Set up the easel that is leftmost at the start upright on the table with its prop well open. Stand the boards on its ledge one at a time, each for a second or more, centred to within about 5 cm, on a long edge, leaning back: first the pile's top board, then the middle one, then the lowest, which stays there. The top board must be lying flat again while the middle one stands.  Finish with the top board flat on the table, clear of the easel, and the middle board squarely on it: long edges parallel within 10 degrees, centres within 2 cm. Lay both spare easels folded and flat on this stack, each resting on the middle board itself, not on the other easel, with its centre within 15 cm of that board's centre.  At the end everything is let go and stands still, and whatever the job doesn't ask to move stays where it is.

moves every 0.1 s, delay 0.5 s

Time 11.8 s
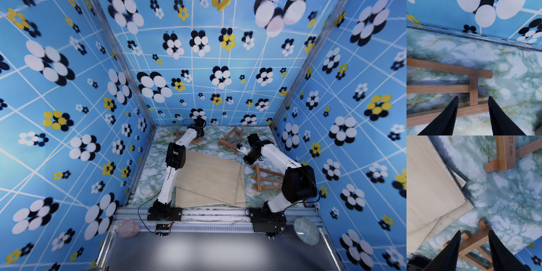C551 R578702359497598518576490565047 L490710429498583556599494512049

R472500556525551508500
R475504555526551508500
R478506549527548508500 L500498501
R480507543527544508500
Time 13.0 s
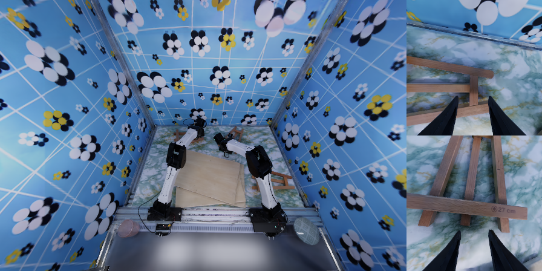C551 R552718394533583545588491452047 L490711428496583555599495514049

R495490507506501500500
R496493505504501500500
R499496503
R500498502
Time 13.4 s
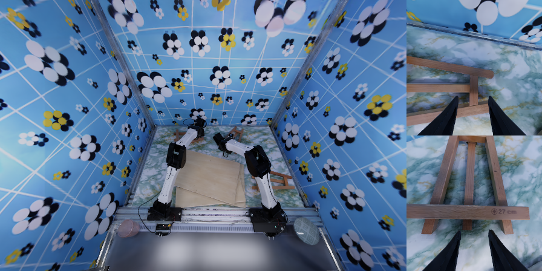C551 R552717395534581547584495446047 L490711428496583555599495514049

hold
R501502499
R501502499
R501502499
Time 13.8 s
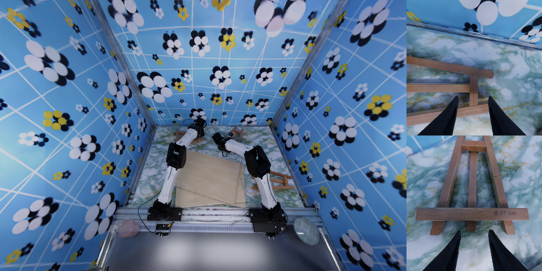C551 R551715397535579551584498445047 L490711428496583555599495514049

R500502499
hold
hold
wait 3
R501507502 L500508501
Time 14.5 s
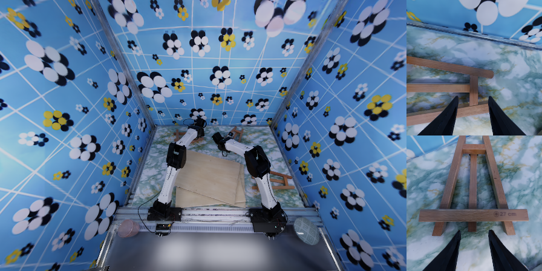C551 R551715398535578551583499445047 L490711428496583555599495514049

R502512504 L501514502500501500500
R503516505 L502519502
R503515506 L502523502
R502511504 L501522500
R503510504 L501521500
R504510503 L500518501
R505513503 L500518501
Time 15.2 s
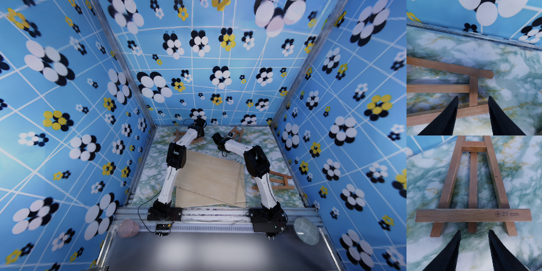C551 R550717398536578551583498445047 L490711429497583556599495514049

R506514502 L500519501
R507515502 L500520500
R506512500 L500517500
R506510500 L500514499
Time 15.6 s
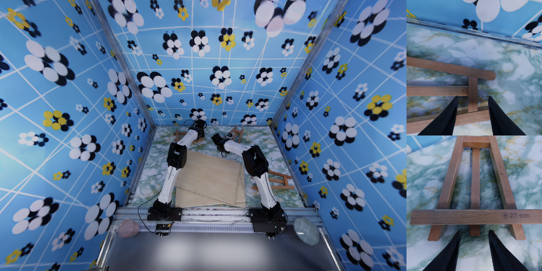C551 R550719399535578552584499445047 L490715430497583556599495514049

R506508499 L501511499
R506507499 L501510498
R506507498 L501510498
R506507498 L500510499
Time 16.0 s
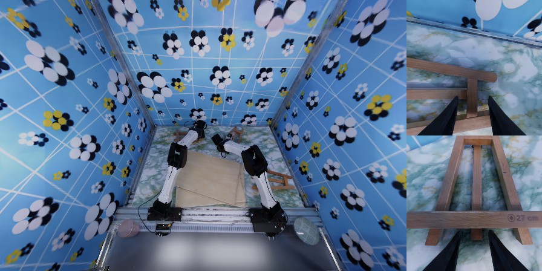C551 R550722400535578552584499445047 L491717430497583556599495514049

R505506498 L500509498
R502503499 L500507499
R499502500 L501504499
R498501500 L500502499
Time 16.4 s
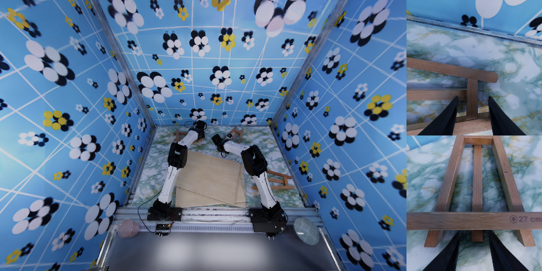C551 R550722400535578553584499445047 L491718430497583556599495514049

L500502498
L500502498
L500502498
hold
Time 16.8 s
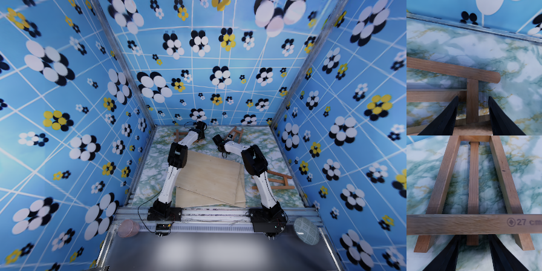C551 R552724400536578551583498445047 L491720430497583556599495513049

hold
hold
hold
hold
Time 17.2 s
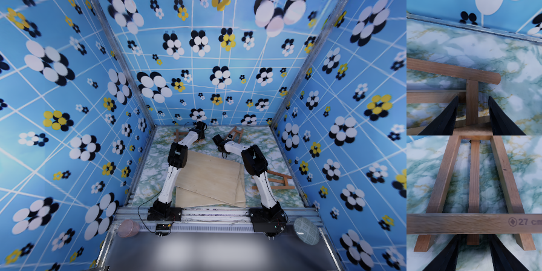C551 R551724400535578551584498445047 L491720430497583556599495513049

hold
R500499500500500501460 L500501499499501501460
R500499500500500501460 L500501498499501501460
R500499500500500500472 L499500499499500501470
R500499500500500500483 L500499500500500500483
R500499500500500500482 L499499500500500500483
R500499500500500500482 L500499500500500500483
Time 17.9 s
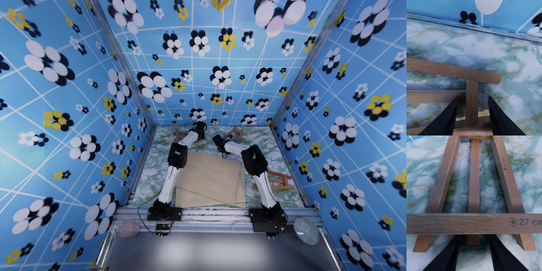C551 R551724400535578551584498445038 L491720430497583556599495513040

hold
hold
hold
hold
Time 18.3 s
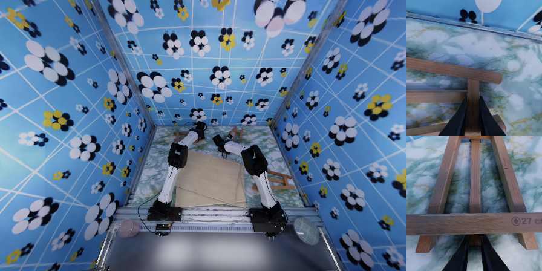C551 R551724400535579551584498445019 L491721430497583556599495512018

R500486503502500500490 L500476508505499499490
R501473506504501500490 L499453517510499499490
R514472501504498500490 L510453513511501500490
R527472496504496501490 L520455511512504501490
R540473492504495501490 L527466504510506501490
R545474494505496502490 L533468500509507501490
R540476499506496503490 L535468501510507501490
R536477502507495503490 L533467501510507500490
R534476503507495503490 L531467503510506499490
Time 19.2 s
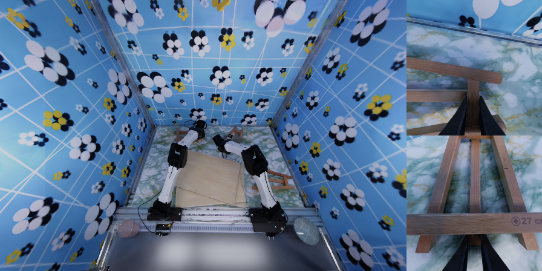C551 R553724399535579550584497447019 L492717430498583556599495511018

R535477503507496502490 L529466504510506499490
R538477503507497502490 L531466503510506498490
R539477502508497501490 L533468501510507498490
R538477502508497501490 L534471500509507498490
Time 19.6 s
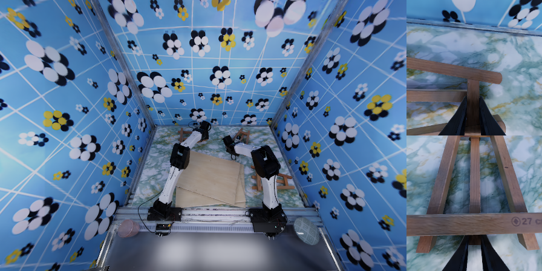C551 R568722393534581548586495449019 L501717426501584555600496503018

R538477500508497501490 L534472498509507498490
R538477500508497501490 L534472498508507497490
R537477499508497500490 L533473499508506497490
R537478498508497500490 L533473498508506497490
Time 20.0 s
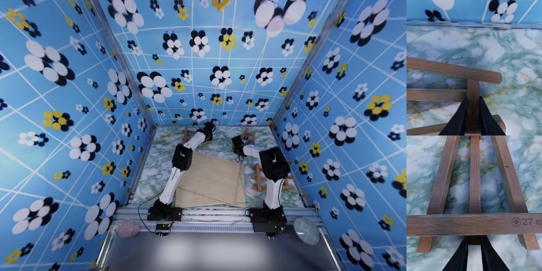C551 R581722390532582547587495451019 L510716423505583555600497496018

R537478497509497499490 L533474498508506497490
R537478496509497499490 L532477496508507497490
R537478494510496499490 L533478495508507497490
R537478494510496499490 L533478495508507497490
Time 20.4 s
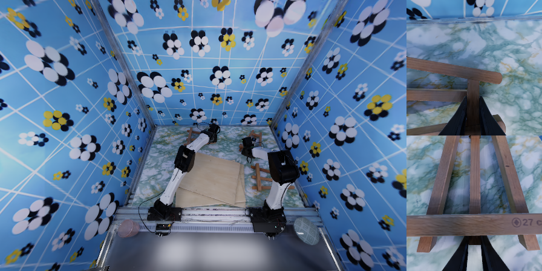C551 R595722385531583546587495451019 L519716418509584554599497488018

R535478493510495498490 L532478495508507497490
R534478493510494498490 L533478494507507497490
R534479492511493497490 L533478494507507497490
R534479492511493497490 L533478494508507497490
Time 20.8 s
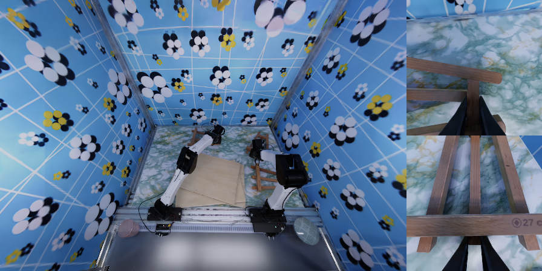C551 R608721379530584545587495451019 L528715413514584553598496480018

R534481492512490497490 L533479493508507496490
R535482493512486497490 L533481494508508496490
R533483495513484497490 L532482496508508496490
R521482503512486496490 L524481502508505496490
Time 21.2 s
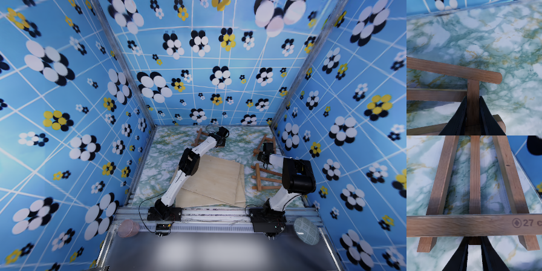C551 R620721372529584545588495452019 L536715408518584551596496473018

R507485509510489496490 L515488504507503497490
R497488512509491497490 L508491505505501497490
R495491512508493498490 L505495506504500498490
R496492511507495498490 L504498505504500498490
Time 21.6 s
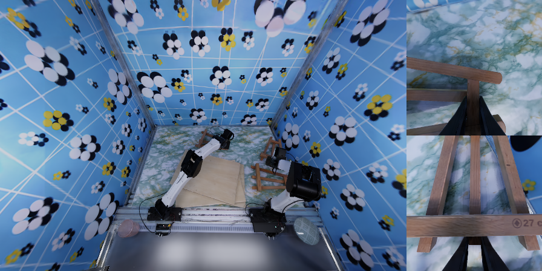C551 R632722363526584548590497456019 L545715401522584549594496465018

R497493510507496498490 L503500505504500499490
R497495509506497499490 L503499504504500499490
R497496509506497499490 L505496506504500498490
R497497508505497499490 L504499505503500499490
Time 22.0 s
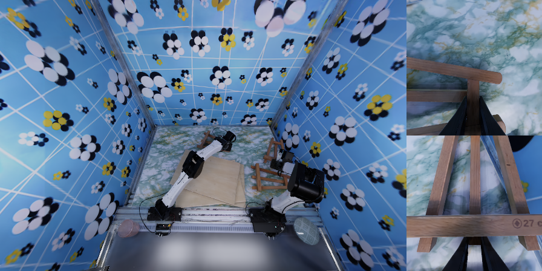C551 R636723360523583550592498462019 L548718399523585547592496461018

R497498507505497500490 L503501503
R497498507504497500490 L503502503
R496499507504497500490 L503503503
R496500506504497500490 L503504503
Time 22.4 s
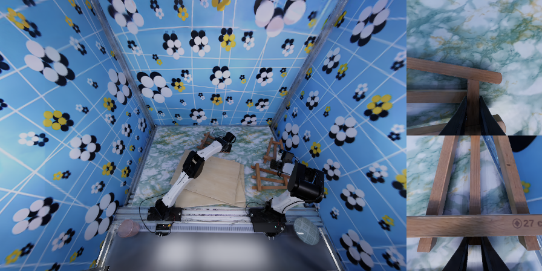C551 R636723360523583551593498463019 L547720398523586545592497461018

R496500505504497500490 L502505502
R496499505504497500490 L501505502
R496499505503497500490 L501504502
R496498504503497500490 L501504501
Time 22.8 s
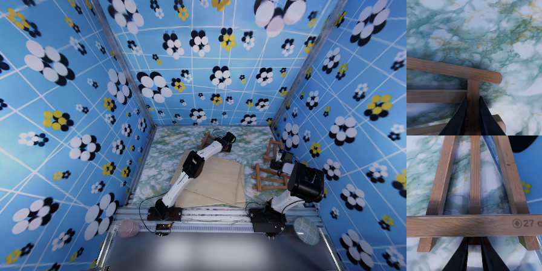C551 R636724361523582552593498463019 L547720398523586546592496461018

R496498504503497500490 L501504501
R496498504503498500490 L500505501
R497498504503498500490 L500504500
R498498503 L499504499
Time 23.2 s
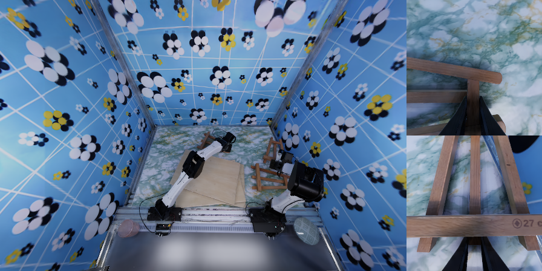C551 R636724361523582552593498463019 L548720398524585546592496461018

R498498503 L498504498
R498498502 L498504498
R499498502 L498504498
R499498502 L498504498
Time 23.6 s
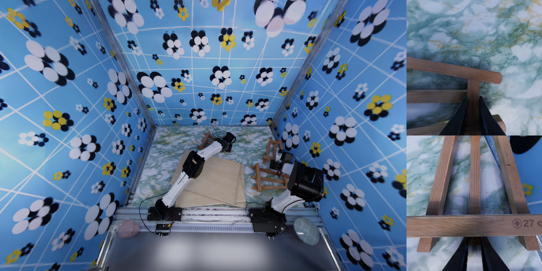C551 R636724361522582554593498464019 L548720399525584548592495461018

R500498501 L497504498
R500498501 L497504498
R500498501 L497504498
R500498501 L497504498
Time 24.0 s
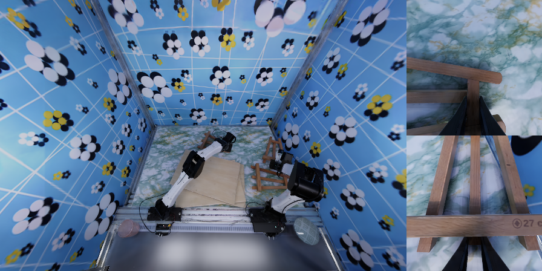C551 R635724362521581555594499465019 L549720399525584548592496461018

R500498501 L497504498
L497504498
L497504498
R501498501 L497504498
R501498501 L497504498
R501498501 L497504497
L497504498
L497504498
L497504498
R501502496498501500532 L504485503502500497531
R501506491495502500532 L511465509506500492531
R501505491495502500527 L510464508506500492525
R501504491495502500500 L511463508506500492500
R500495488496502500500 L509455505506500492500
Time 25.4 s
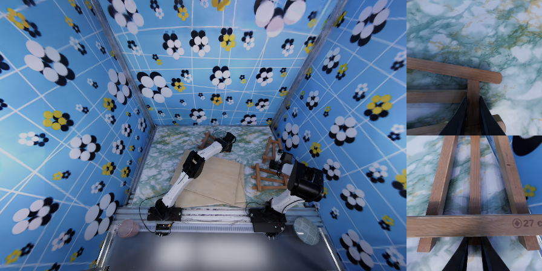C551 R635724362521581555594499466019 L549721399525584549592496461018

R498486485496502500500 L507446502506500492500
R497475481496502500500 L505433497506500492500
R496471477494502501500 L504421494506500492500
R484475483489503502500 L491418493502501488500
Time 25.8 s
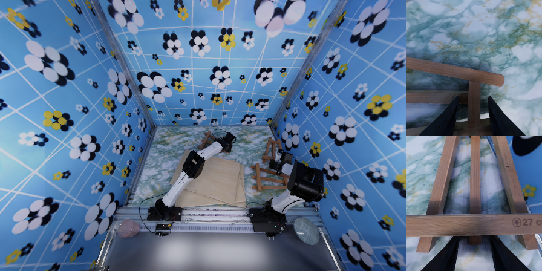C551 R635724362521581555594499466050 L548721399524584549592496461047

R474479492484505503500 L478422492497502484500
R456483503480506503500 L456436490489503481500
R447486505476509503500 L441448494484503478500
R443492505476511502500 L432461495482504477500
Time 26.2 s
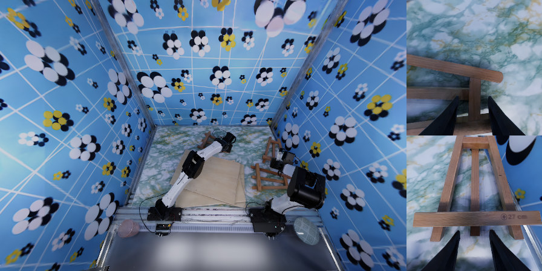C551 R634717361522579557594499466050 L548718398523585548592497460047

R445500504476512501500 L434468493481506476500
R447506501478512499500 L440470487483507475500
R448506502481512498500 L444468484484508473500
R448505507484511497500 L443469482487507473500
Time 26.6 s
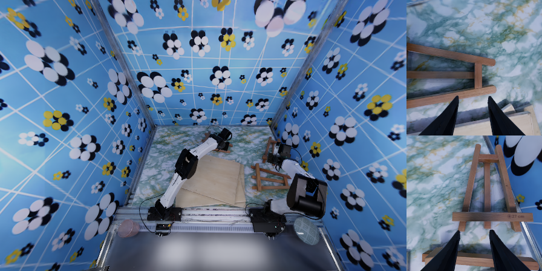C551 R623704366519582554595498469050 L538706392529587539591487460047

R449505511487510496500 L442469483489505473500
R449507515489510495500 L440475480490503473500
R449510517490509495500 L439480478490501473500
R449515520491508494500 L440482475492499472500
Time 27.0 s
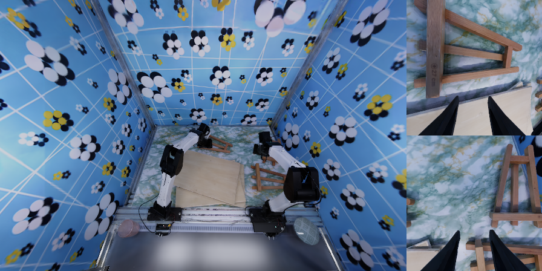C551 R599699376516589543595498468050 L509707391541590517589465469047

R449519521492508494500 L439483475493497471500
R455525515493507494500 L446485475494494471500
R461528509493507494500 L452488476495493472500
R476529501493506493500 L468489479496493476500
